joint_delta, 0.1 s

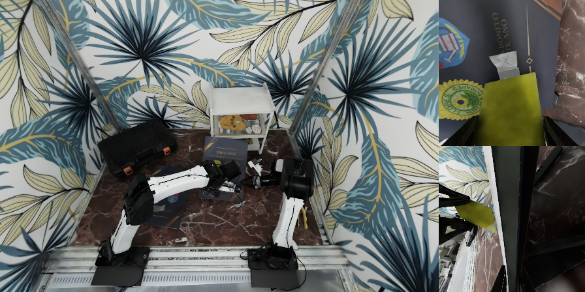R joints -10 125 70 -62 -71 -62, 325 -198 60, 2 96 -29, 54 -25 -80, 15. L joints -60 122 106 -63 -24 46, 290 -54 113, 42 5 -91, -89 24 -39, 69. Camera -116 -67 895, 63 -1 -78, 2 -100 3

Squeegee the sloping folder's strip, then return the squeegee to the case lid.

R500504498512533501485 L514489479502510508486
